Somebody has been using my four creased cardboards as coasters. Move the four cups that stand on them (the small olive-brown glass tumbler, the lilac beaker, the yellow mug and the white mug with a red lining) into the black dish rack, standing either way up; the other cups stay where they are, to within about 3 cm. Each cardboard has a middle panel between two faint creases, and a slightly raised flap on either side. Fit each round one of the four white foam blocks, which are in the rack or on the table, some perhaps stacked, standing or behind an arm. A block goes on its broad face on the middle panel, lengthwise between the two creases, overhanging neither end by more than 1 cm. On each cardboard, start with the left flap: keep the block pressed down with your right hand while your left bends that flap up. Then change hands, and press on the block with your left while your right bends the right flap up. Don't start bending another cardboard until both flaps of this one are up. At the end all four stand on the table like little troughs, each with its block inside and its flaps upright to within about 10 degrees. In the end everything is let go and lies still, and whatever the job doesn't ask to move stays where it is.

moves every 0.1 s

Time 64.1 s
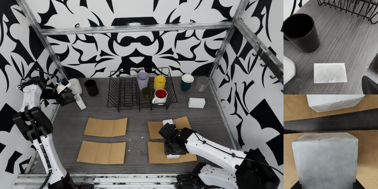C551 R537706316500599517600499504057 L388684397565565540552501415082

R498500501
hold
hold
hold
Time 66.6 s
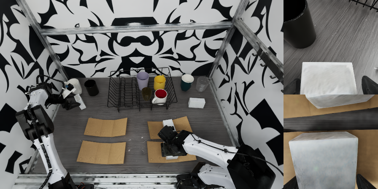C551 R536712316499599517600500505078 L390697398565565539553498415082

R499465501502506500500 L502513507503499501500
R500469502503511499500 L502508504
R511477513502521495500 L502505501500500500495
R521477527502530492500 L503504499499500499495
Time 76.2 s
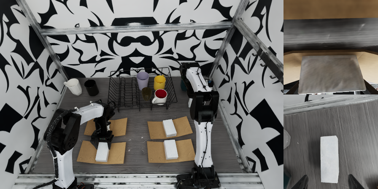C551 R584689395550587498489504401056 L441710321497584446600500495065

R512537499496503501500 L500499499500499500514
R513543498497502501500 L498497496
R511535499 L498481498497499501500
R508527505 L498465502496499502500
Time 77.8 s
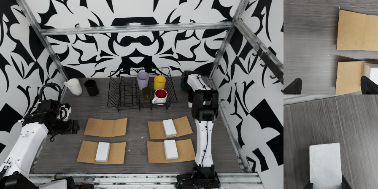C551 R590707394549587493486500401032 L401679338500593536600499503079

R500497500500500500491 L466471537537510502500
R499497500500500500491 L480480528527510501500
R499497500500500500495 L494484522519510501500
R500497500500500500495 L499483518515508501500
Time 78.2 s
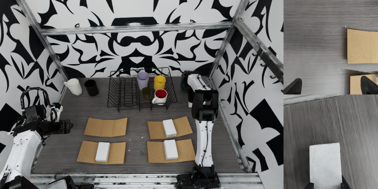C551 R590707394549587493486500401031 L394678342502585552600498499079

R500497500500500500495 L499482515513505502500
R500498499500500500506 L499482513511503502500
R500499499 L498484511510502502500
R499499498 L498486509508502502500
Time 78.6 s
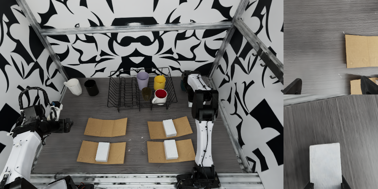C551 R590706394549587493486500401031 L394675344504581558600499495079

L498490506505501501500
L499495503
L499497502
L499498501
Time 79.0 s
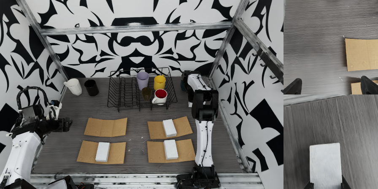C551 R590706394549587493486500401031 L394674345504579561600500494079

L499498501
hold
L499498501
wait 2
R500498500
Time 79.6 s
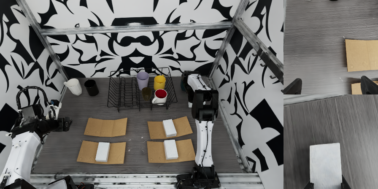C551 R590706394549587493486499401031 L393673346504579561600500494079

R500498501
L500502499
L500502499
L500502499
R502481501502498499500 L500502499
R504462501504497499500 L500502499
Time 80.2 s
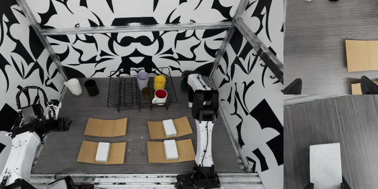C551 R590706394549587493486500401031 L393673346504579561600500494079

R496440496508492501500 L500502499
R488425492512487503500
R470427484513481506500
R455438481513477509500
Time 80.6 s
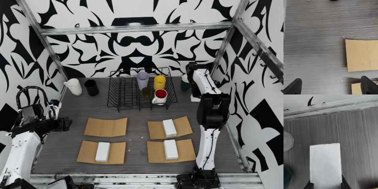C551 R586680388546588509496512401031 L393673346504579561600500494079

R437457481512474510500
R427470483512473511500
R423480483512474511500
R421482483512475512500
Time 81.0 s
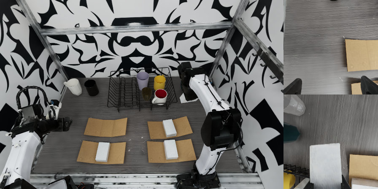C551 R564668377531591529521523405031 L393673346504579561600500494079

R420486485513476512500
R418489487513477512500
R416495489514478513500
R413498492515479513500
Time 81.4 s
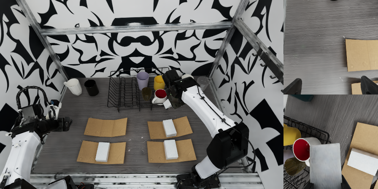C551 R539664367511589544542536417031 L393673346504579561600500494079

R411502494516480514500
R409503497517481515500
R408506500518482516500
R408506502519483517500
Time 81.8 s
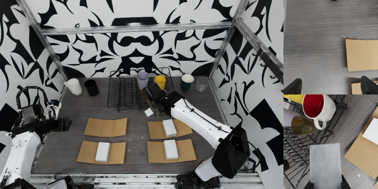C551 R513668360491584553556549433031 L393673346504579561600500494079

R406508504519483518500
R405509506519483519500
R404513509519483519500
R404518509519483518500
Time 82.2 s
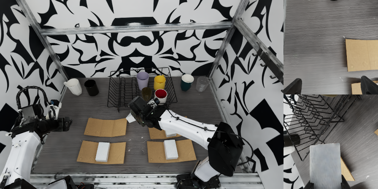C551 R487674356469574559560564452031 L393673346504579561600500494079

R403518507519481518500
R402516506520480518500
R405519505521478518500
R408524504520477518500
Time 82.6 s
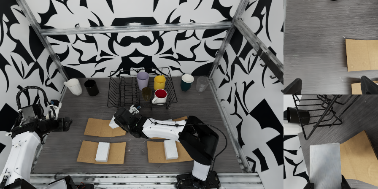C551 R461686355449562559560575472031 L393673346504579561600500494079

R422531505518478515500
R434533506515479513500
R453522508513484511500
R465509509511488511500
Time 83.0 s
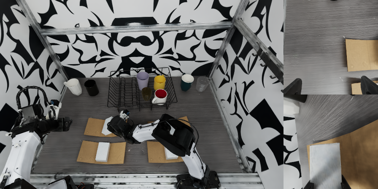C551 R448702354438558553561578486031 L393673346504579561600500494079

R475493509510493511500
R480488508509495510500
R483489507507497508500
R486493506506497506500
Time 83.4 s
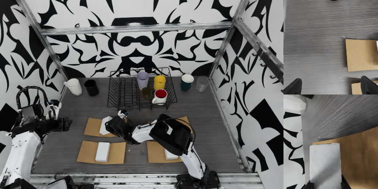C551 R445702354433552553557582493031 L393673346504579561600500494079

R487495506505498505500
R488496506505498505500
R490496505504498505500
R493495503503499504500
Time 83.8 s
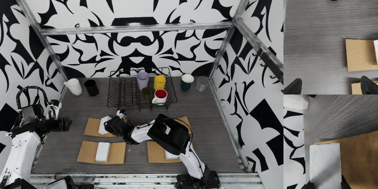C551 R443702355431550553556583495031 L393673346504579561600500494079

R495494503502499504500
R497494502502500503500
R499497502
hold
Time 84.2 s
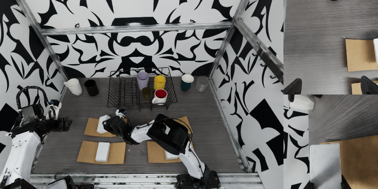C551 R441700356429546553553585498031 L393673346504579561600500494079

R501503500
R502503500
R502502500
R501502500
R501502500
R501502500
R501502500
R501502500
R501502500
R502508501
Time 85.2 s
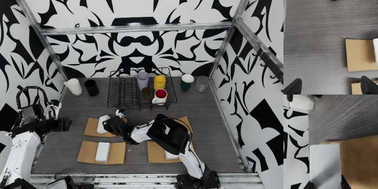C551 R441700356429546553553585498031 L393673346504579561600500494079

R502514502
R502517502
R502516503
R501507502
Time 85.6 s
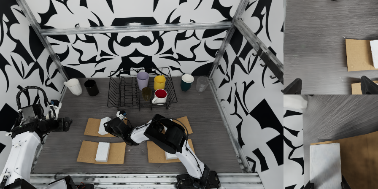C551 R442706356430548553555584496031 L393674346504579561600500494079

hold
R500498501
hold
hold
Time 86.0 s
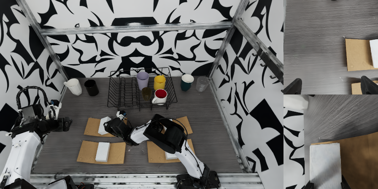C551 R441706356429547553554584497031 L393674346504579561600500494079

hold
R502501500
R502503499
R502503499
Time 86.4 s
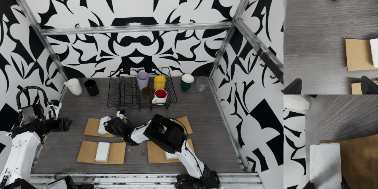C551 R442705357429546554553585497031 L393674346504579561600500494079

R501502498
hold
hold
hold
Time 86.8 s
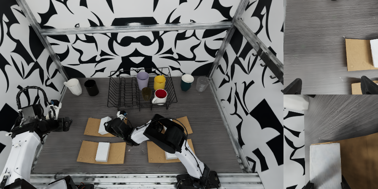C551 R442706356429546554553585497031 L393674346504579561600500494079

hold
hold
R500500500500499500521 L501496501499501496500
R500500500500499500521 L501493502498503491500
R500500499500499500513 L503495508497504488500
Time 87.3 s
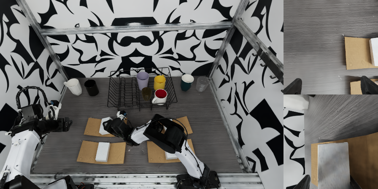C551 R442706356429546553553585497051 L393675346507581558600495495079

L506493516499505486500
R509486502501500502500 L515507523496507482460
R518472503503500505500 L519520527493507477460
R522468503505500504500 L521535526490508470460
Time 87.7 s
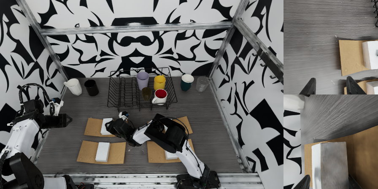C551 R445708356430548552555583496051 L395679351521583552598480492040

R518460504507499504500 L523542523489508465460
R506461504511496501500 L522544516490508463470
R500470502513494497500 L521543512491508463493
R495476501516492491500 L519535509494507468500
